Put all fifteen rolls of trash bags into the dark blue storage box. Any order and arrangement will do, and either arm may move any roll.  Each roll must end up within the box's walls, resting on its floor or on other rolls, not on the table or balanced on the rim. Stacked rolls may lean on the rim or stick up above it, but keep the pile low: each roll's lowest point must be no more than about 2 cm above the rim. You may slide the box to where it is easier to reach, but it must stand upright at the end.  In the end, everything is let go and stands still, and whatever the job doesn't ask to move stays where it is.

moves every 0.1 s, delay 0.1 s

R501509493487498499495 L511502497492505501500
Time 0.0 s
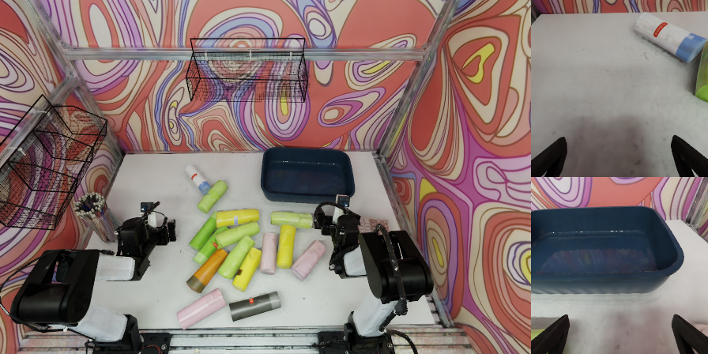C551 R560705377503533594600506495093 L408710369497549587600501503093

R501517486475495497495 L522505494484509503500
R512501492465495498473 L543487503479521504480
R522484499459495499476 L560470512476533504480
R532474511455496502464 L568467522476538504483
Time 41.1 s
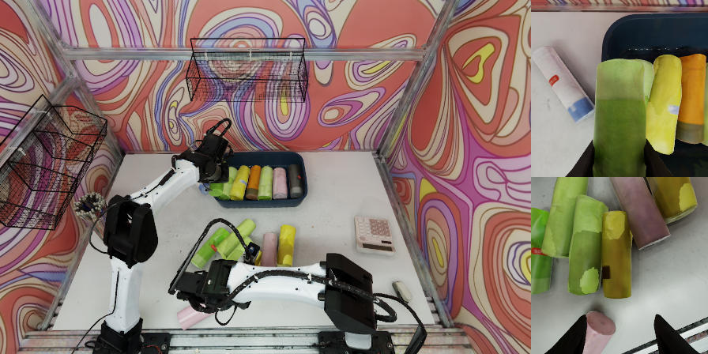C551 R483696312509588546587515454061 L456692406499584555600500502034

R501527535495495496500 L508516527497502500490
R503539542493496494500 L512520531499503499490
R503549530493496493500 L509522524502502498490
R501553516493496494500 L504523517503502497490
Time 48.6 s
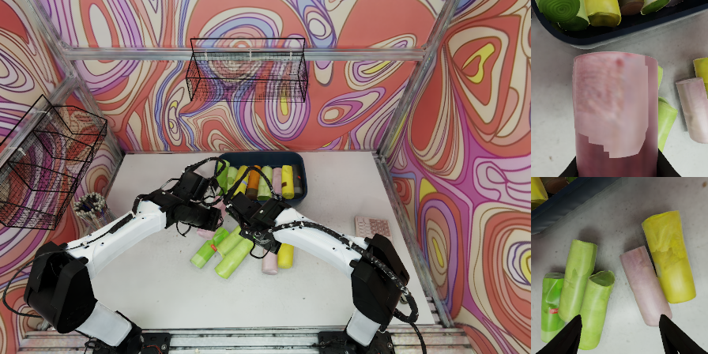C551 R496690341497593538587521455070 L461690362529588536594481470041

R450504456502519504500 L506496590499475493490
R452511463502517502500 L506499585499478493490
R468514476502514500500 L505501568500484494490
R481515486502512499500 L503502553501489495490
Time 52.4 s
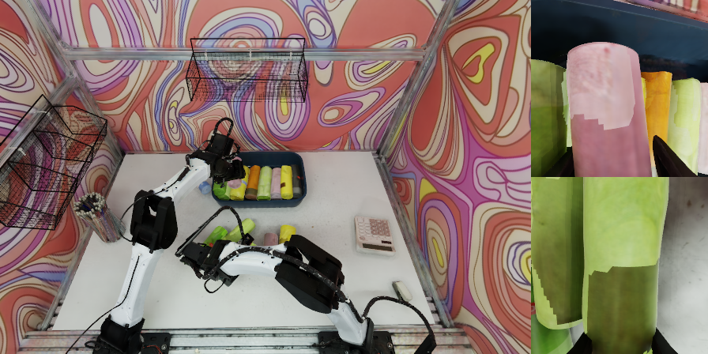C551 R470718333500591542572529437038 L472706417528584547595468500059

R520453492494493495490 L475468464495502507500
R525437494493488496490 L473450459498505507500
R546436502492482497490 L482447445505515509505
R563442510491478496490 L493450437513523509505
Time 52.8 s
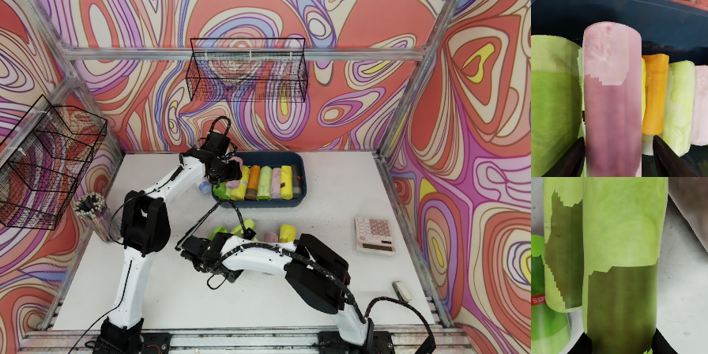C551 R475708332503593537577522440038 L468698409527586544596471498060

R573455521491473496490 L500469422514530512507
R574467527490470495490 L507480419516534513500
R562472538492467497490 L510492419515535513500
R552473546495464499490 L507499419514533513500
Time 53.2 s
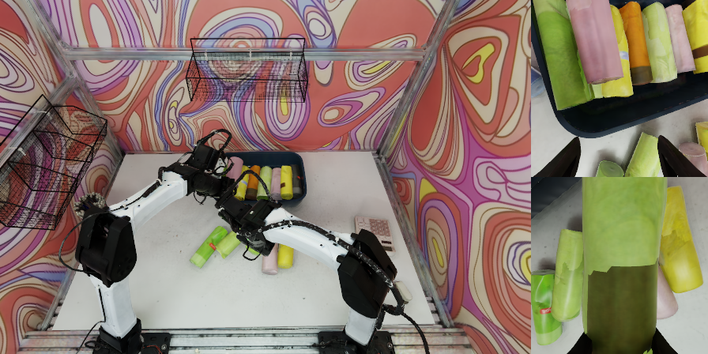C551 R499693343501595530587514452038 L466690384531585544594481470068

R542477556498465502490 L505506427513528512500
R534478565501466504490 L506511433512524510500
R528487573503469503490 L507515453509518507500
R525497576504471502490 L507517469507512505500
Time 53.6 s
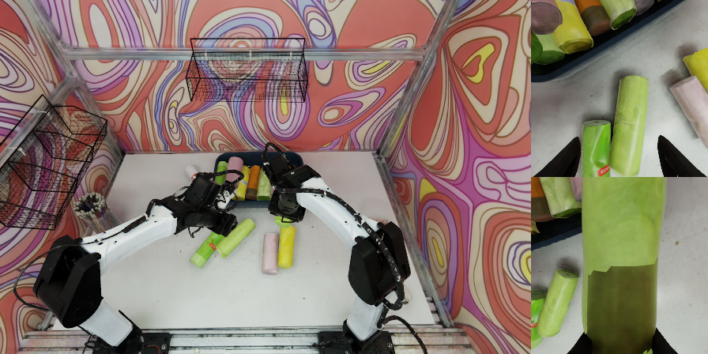C551 R519686367494596527596513475038 L470695356536584540581494441068

R522505572505475502490 L504510488505507503500
R520507568506479503490 L500503495505504502500
R514507551506483503490 L499497498504502502500
R508506539506487504490 L497498497503502502500
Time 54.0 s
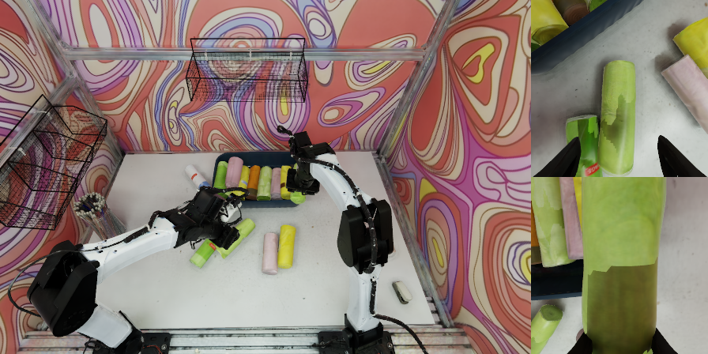C551 R531691390492596527599511489038 L471698355537583541578497438068

R500501521506490504490 L496499495502502502500
R493494514506492505490 L497499495502502502500
R489490510506494505490 L497499495
R489491508505495505490 L498498496
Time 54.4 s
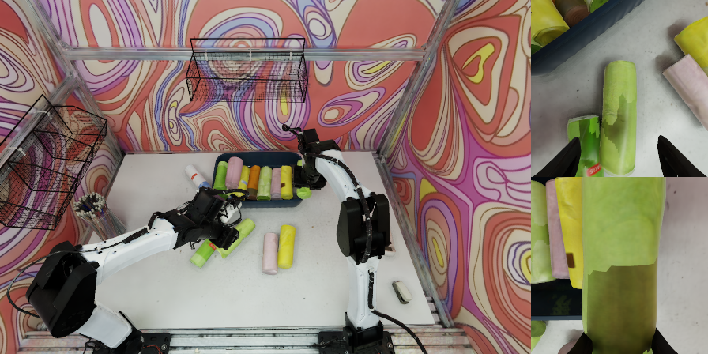C551 R534694393491596527599511494038 L471698354536583542578498437068

R489490508505496505490 L499499498
R489491508505496505490
R491491508505497505490
R493493506504498503490
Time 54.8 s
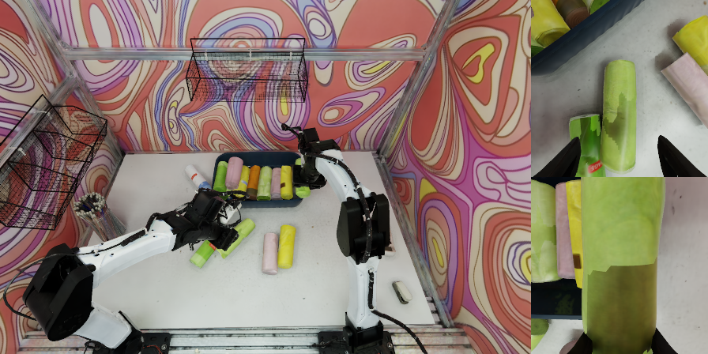C551 R533693394488595528599513497038 L471697354536583543577499436068

R496494503503499502490
R498495501
R499496500
R500497499
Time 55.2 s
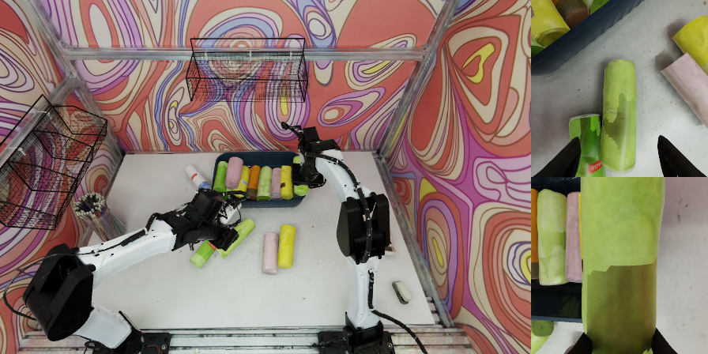C551 R531692396486594530599515499038 L471697354536583543577500436068

R500497498
R500497498
R500497498
R501497498
R501498498
R501498498
R501499498
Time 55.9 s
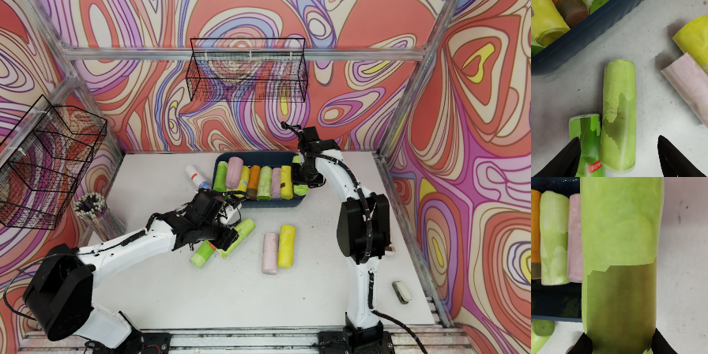C551 R531692396486594531599516499038 L471697354536583543577500436068

R501501499
R501503499
R501503499
R501503499
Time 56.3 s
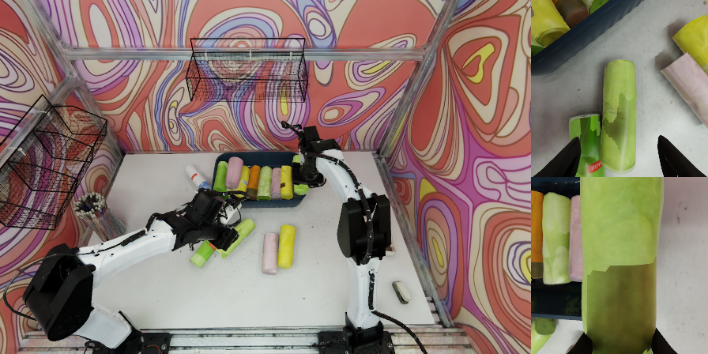C551 R531691396486594531599516499038 L471697354536583543577500436068

hold
hold
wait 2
R501503507498500499490 L509501510501501499500
R502505514496500499490 L519501521503502497500
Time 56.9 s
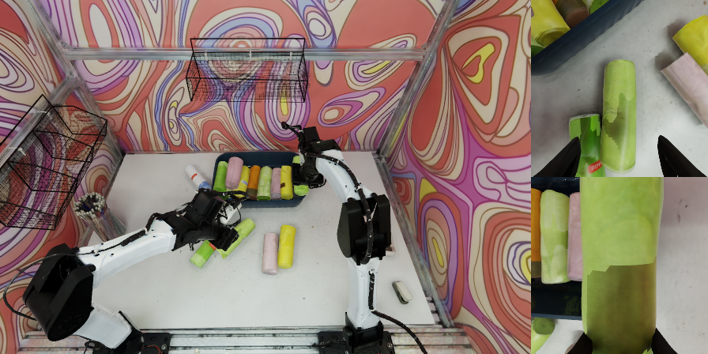C551 R531692395486594531599515499038 L471698354536583543577500436068

R500509529497501499490 L529512533503503497507
R499521538498500499490 L536518542505505495507
R499533529498500499490 L528527532504505496500
R502537518500500499490 L517534519503504497500
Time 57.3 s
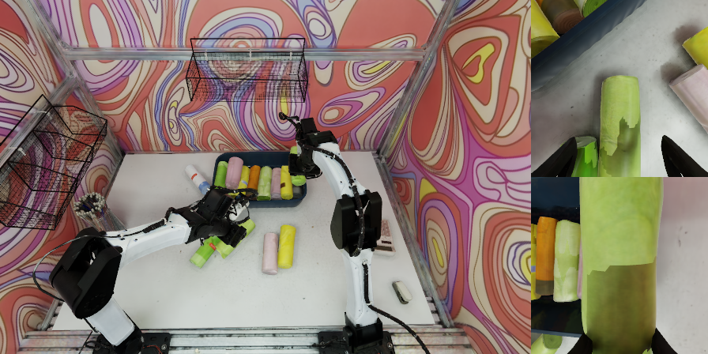C551 R529691406485593534599516500038 L477708361536584541576499435074

R504533508499500499490 L509529510502503497500
R504529506 L505527506502502497500
R503518505500500500490 L504523504501502498500
R503513503499500500490 L504519504
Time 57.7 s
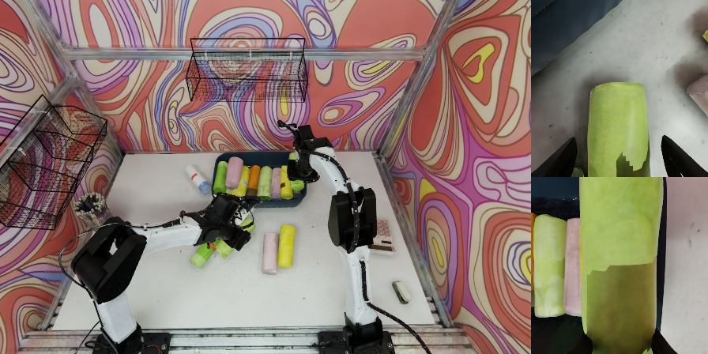C551 R529699406485594532599516499038 L478716362536584540575499434074

R504509501498501500519 L503511504501502499460
R504509499497501499519 L501509501500501500460
R506493497499502500517 L499508498498501501460
R508477495500503500500 L497509497497500502460
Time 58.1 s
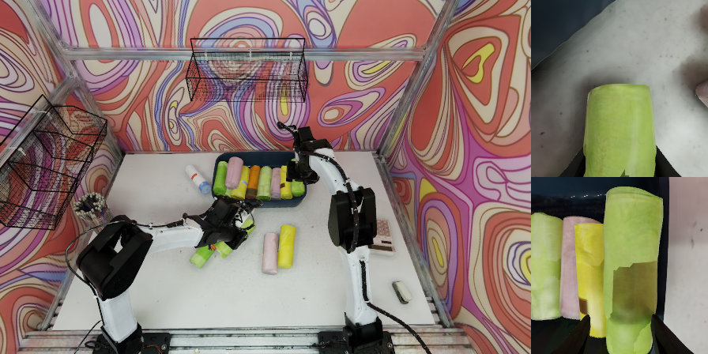C551 R529700406486594532599516499055 L479719363537583541575500434041

R505467478506506502500 L493494491495498503460
R502458462513510504500 L489479483493497504460
R500465435515513506508 L486452490494487501460
R496473427518515507508 L486428500496478497490
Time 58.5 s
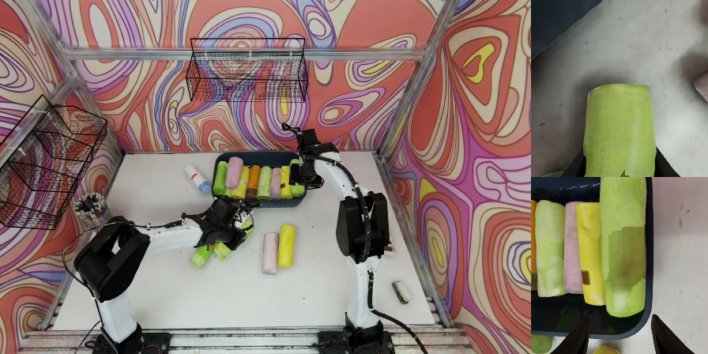C551 R531691391486592538598518494059 L476717358533587536576498435040

R492491422516514508507 L493418538502468490490
R494502421514514507500 L496422567504462485490
R493510426512513506500 L496445586504460483490
R492514430511512506500 L492468595502459483490
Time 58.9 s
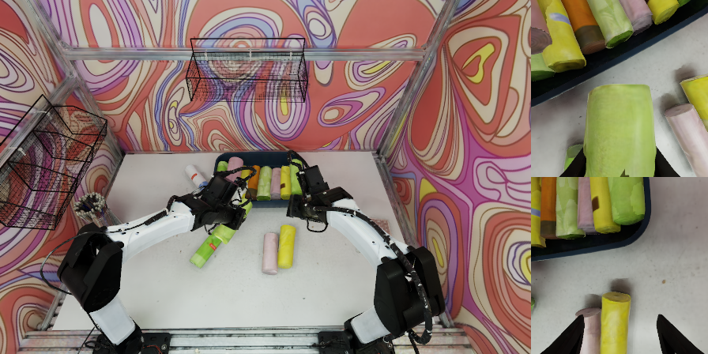C551 R528690362484586549596524490065 L478693371533581549589490456040

R493519452508510504500 L492492591500464486490
R496523471505509502500 L495499587501469486490
R500517493503508500500 L497499570502477489490
R503510503502507500500 L496498556503483491490
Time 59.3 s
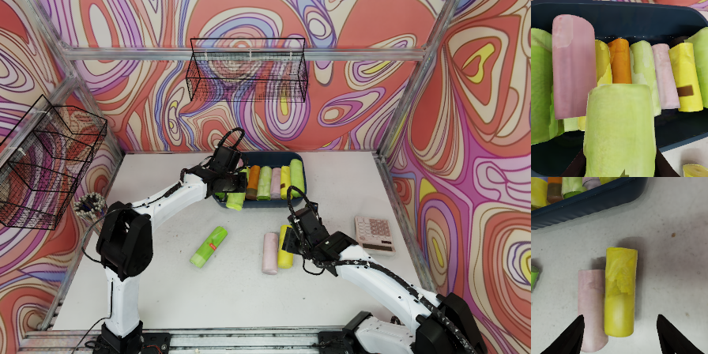C551 R524697343482582555595529488065 L478691402525576560597476490040

R503502507502506500500 L494495533503489494490
R503501506502504499500 L495494519503493497490
R504503504501504498500 L495493512503496498490
R503503503500503498500 L495492511503497499490
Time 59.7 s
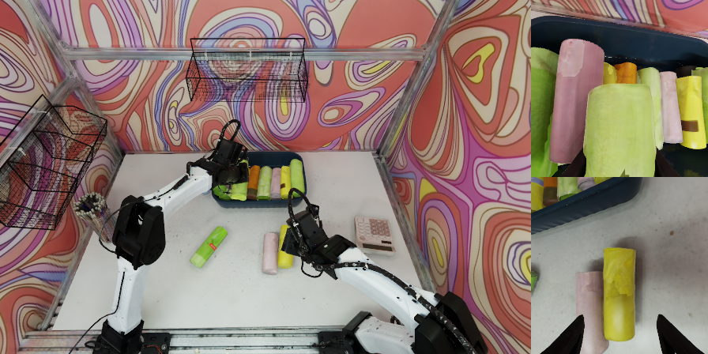C551 R524696344482580557594531486065 L478692407524576561596473496040

R503504502 L495492511503497499490
R502504501 L495492511503497499490
R501504501 L496493510503497499490
R500503500 L496496508502498499490
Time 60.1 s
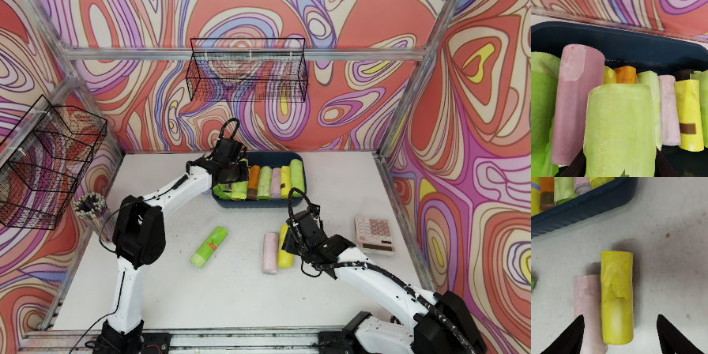C551 R525697344484580558594530484065 L478691408523575562596472497040

L498499505
L500500503
L502498502
L502497501
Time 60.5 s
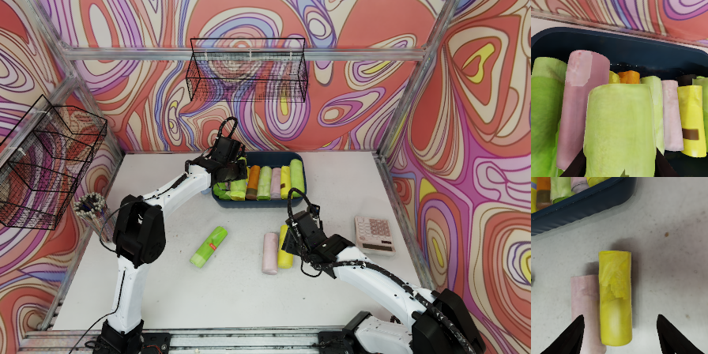C551 R525697344485581557594529483065 L476691410522574563596472499040

L502497501
L501498500
hold
hold
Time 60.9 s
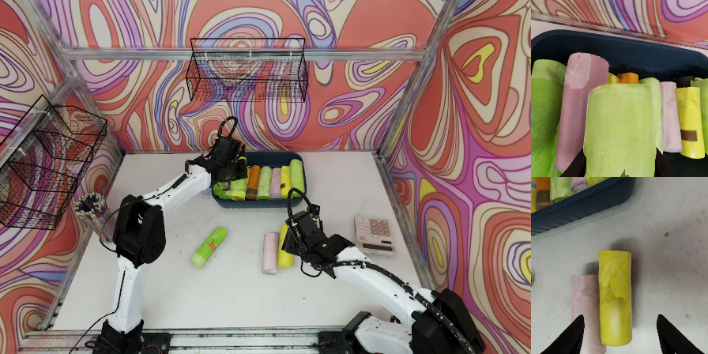C551 R525697344485581557594529483065 L477690410523574564596472498040

R492503513504501498500 L503505508498501501490
R484506526507502497500 L505511517497501503490
R480525526506502493500 L510519529498502502490
R481535523505501491500 L511530533498502502490
R486536515504501493500 L506538523499502502490
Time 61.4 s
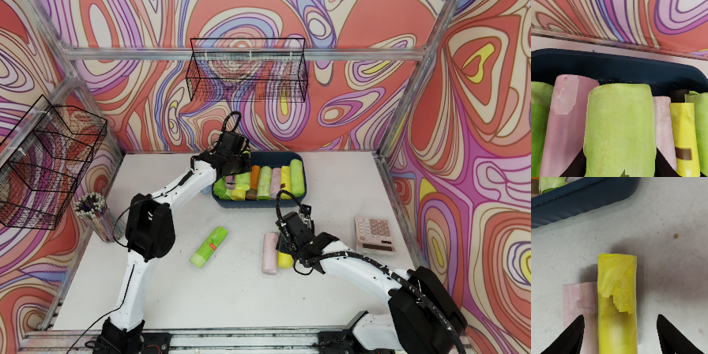C551 R521705348491582557596522484065 L480691419523571566596471498040

R492534508503501497500 L503539512500502501490
R498526503502502499500 L500534500499503501490
R500523500 L501527499500503501490
R500514500500501500460 L500520497498502501490
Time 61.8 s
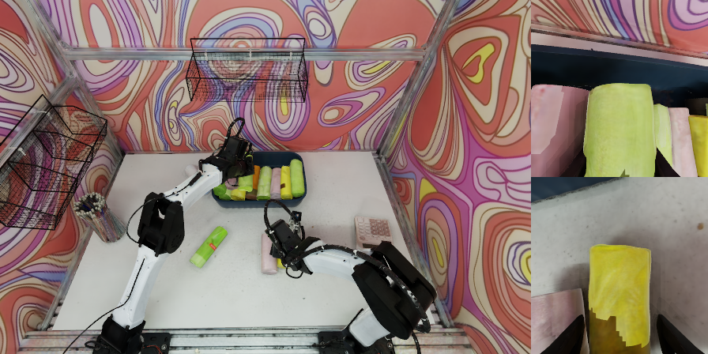C551 R519717350496582557597516484065 L482701424523571566596471498040

R501509499499500500460 L498518494497502502490
R503506497498500499460 L498517492496502503519
R505507494497499497464 L498517491495502503519
R508493491495499495464 L492507484493502504517
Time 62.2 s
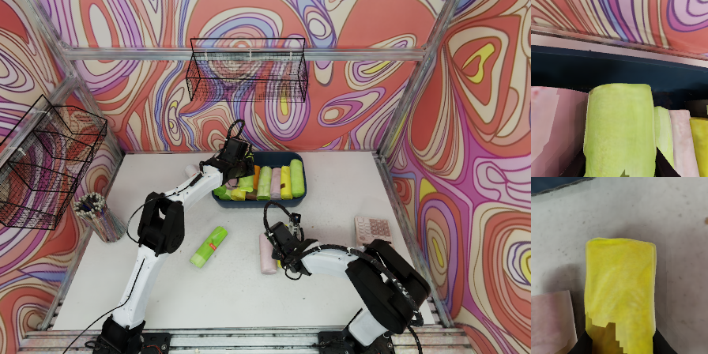C551 R518719350496582557597516484038 L482702424524570567595470497049

R512480488493498493464 L483500477491502506500
R511459494493495493490 L478481468493504506500
R507441503494492494490 L474463460495506506500
R501436526496490495490 L469459446500509506500
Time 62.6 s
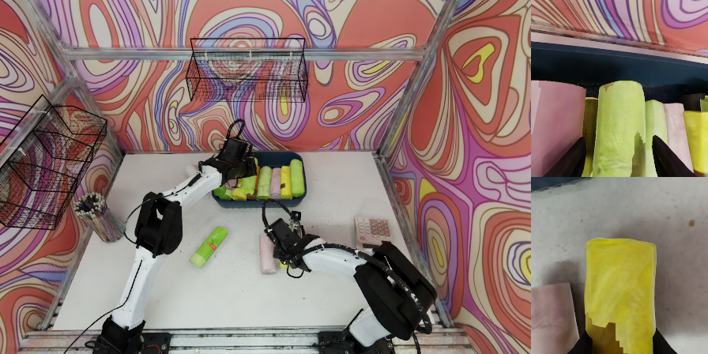C551 R519712349499584554598511485038 L482699420525571566595470496058

R501441543496489494490 L468460437505513506500
R503457557496489493490 L467476425505517507500
R503472565495489492490 L471485422506520508500
R503484570495490492490 L472494420505522509500
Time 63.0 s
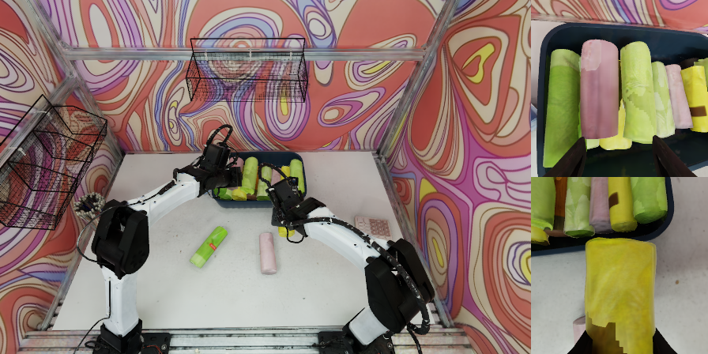C551 R518691370497583555599509492038 L468689396526572564596479485058

R502487574497491493490 L471500419504522510500
R501492572498492495490 L471504418503522510500
R500496568499493496490 L470507417503522511500
R501502551499495497490 L469513414501521511500
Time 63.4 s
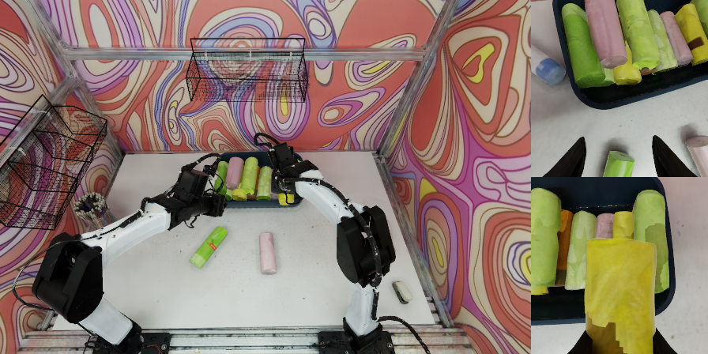C551 R518688397500583556600503496038 L457690370530574561594489467058

R501505538499496498490 L469518412499520510500
R501504517498496499490 L472522418498517509500
R501500507498497500490 L475525423498515508500
R502498501 L483528442497511506500
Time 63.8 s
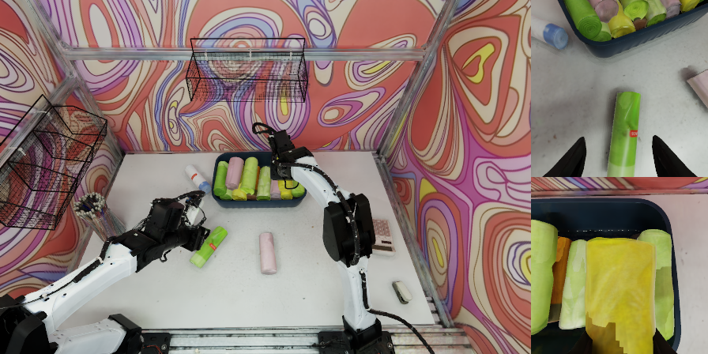C551 R518690406501583555600501497038 L448691350532573560590496456058

R502496502 L489530455497509505500
R501496502 L495526472496507504500
R501496503 L498520481495506504500
R502498503 L499512487496505503500
